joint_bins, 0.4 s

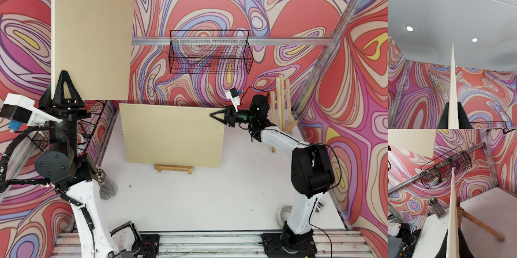R joints 17 111 82 31 -69 27, 424 -16 300, 8 100 2, 91 -7 -42, 9. L joints 28 56 66 47 25 -35, 232 354 626, 63 -13 77, -24 -97 3, 8. Camera -130 62 879, 64 0 -77, -1 -100 -1

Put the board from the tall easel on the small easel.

128 127 129 123 128 126 97 128 128 128 128 128 128 0
